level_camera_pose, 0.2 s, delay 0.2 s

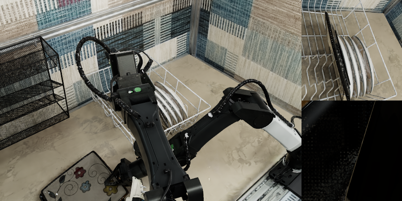R -124 847 572, -88 46 -16, -40 -87 -31, 12. L -37 552 699, 6 49 87, 85 -49 21, 37. Camera 910, 0 66 75, 100 -1 0
R469712393412546484460413469012 L491638425506549587585451521037

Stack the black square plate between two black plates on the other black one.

R467714394409539487465410473000 L493657432509559581567437539036
